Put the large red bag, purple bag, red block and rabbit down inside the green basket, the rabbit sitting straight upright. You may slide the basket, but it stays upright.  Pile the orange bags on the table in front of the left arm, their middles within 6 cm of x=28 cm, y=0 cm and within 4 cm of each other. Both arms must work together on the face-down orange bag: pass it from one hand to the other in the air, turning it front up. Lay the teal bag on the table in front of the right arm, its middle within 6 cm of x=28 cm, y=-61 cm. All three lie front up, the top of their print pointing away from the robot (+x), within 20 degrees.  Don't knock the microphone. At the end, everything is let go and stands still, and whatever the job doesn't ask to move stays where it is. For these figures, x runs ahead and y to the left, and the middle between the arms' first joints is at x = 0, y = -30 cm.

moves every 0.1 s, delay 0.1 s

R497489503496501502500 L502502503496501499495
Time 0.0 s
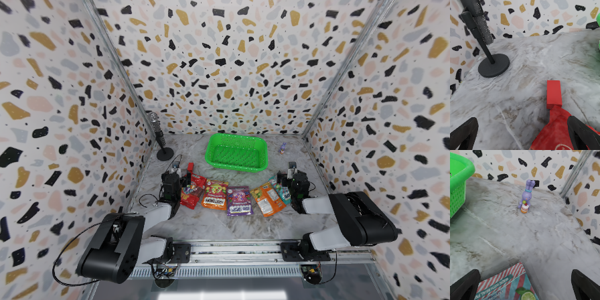C551 R597679358519535592597477489094 L439673352481538591598516514095

R494478505493501504500 L504504506493501498495
R490464509489502506500 L506504510489502496490
R488462509486503507500 L508503513487503495492
R488475503479504507500 L508507512485503495500
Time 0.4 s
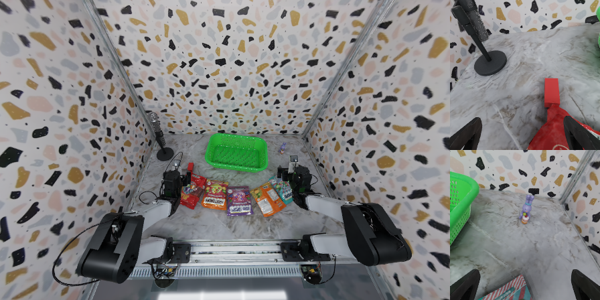C551 R594664363517536592598481489094 L441673355483544588598515511083

R486490501474505508500 L509513510482503494492
R483496502471505508500 L508517508480503494492
R484500501474505507500 L506515506482502495495
R480508505475505507500 L505514506483502495491
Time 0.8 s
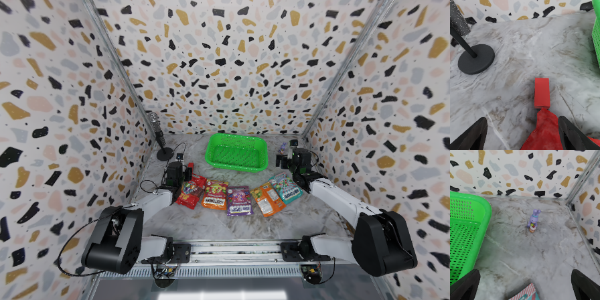C551 R588654368515550585599487490094 L444675359488556582599513505075

R477514506475506506500 L505513506482502494492
R475513510476506506500 L505512507483501494500
R473513513478506506500 L505511507483501494492
R475515512479506507500 L506511505483502494492
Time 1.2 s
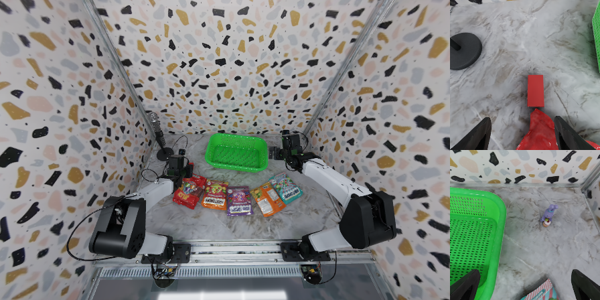C551 R578654376513568573599492490094 L446677363494570571600509500064

R476518510480506506500 L505512505483501495495
R484517502484505505500 L503509502487501496500
R488519497485504504470 L502508500488500496492
R491520495487503504470 L501507499490500497492
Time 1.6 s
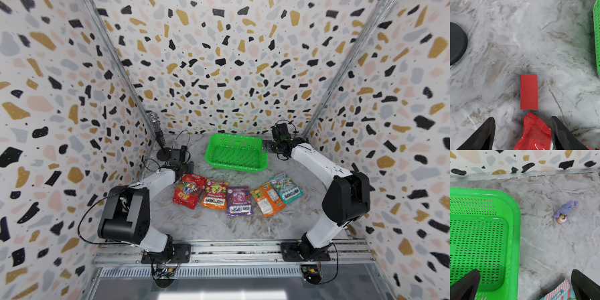C551 R572657382512577562599496487081 L448680364498579562600505497056

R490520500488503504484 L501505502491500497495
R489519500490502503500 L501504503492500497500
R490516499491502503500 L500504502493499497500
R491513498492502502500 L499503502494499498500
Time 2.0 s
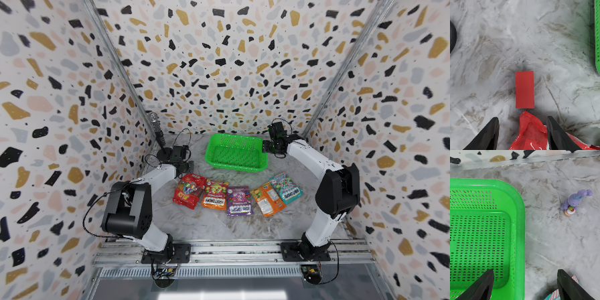C551 R570662383510582556599498485065 L449681366500583556600503495051

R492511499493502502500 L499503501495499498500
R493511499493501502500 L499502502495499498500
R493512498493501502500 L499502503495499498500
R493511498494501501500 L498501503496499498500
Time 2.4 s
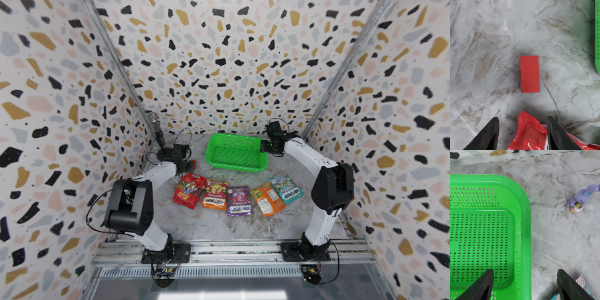C551 R568664385509584553599499485065 L450681366501585552600502495051

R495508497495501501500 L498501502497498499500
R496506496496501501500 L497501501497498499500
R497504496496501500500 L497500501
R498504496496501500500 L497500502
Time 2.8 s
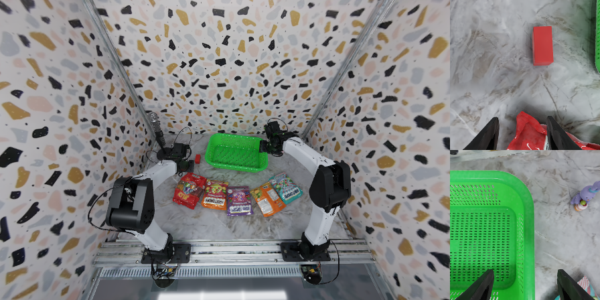C551 R567665385508585552599500484065 L450682366502586551600501494051

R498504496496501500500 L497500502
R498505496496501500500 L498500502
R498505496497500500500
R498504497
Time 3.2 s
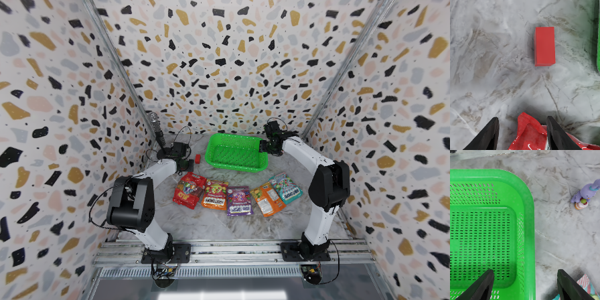C551 R567665384509586550599500484065 L449682366501587550600501496051

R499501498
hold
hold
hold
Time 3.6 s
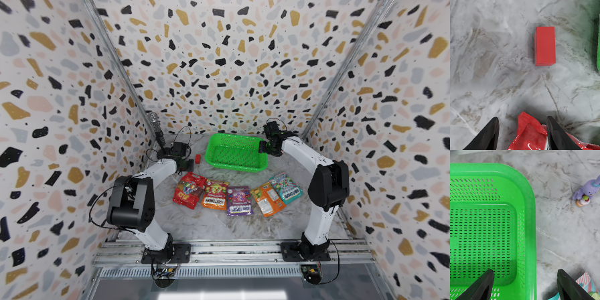C551 R567666384508587549599499484065 L449682366501587549600500496051

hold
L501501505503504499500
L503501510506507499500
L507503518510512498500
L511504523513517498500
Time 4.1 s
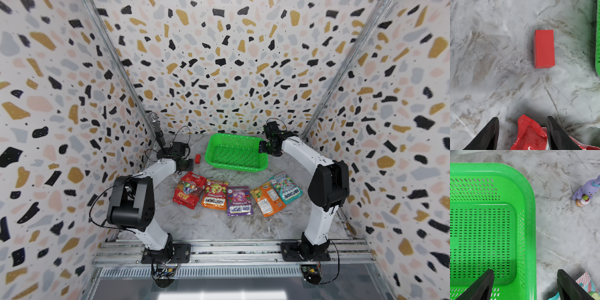C551 R567666384508587549599499484065 L449681369505585552600499493051

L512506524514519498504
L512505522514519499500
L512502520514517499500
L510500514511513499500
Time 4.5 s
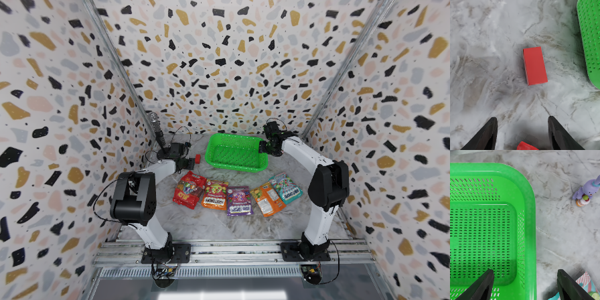C551 R567666384508587549599499484065 L451684375515579559598497478054

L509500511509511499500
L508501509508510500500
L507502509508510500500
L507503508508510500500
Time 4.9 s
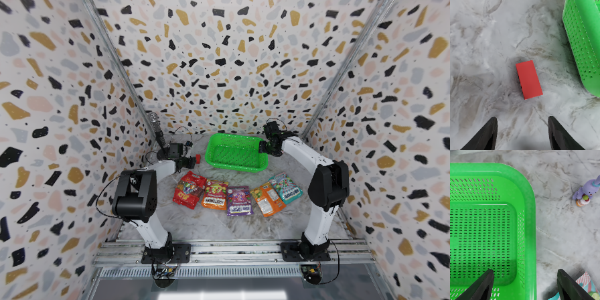C551 R567666384508587549599499484065 L453683378521575563596497471054

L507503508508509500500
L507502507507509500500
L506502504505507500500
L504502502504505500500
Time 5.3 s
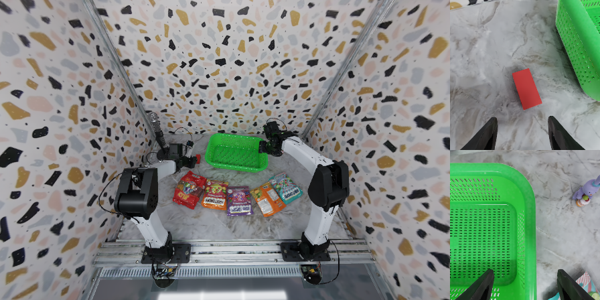C551 R567666384508587549599499484065 L454684381526571565594498465054

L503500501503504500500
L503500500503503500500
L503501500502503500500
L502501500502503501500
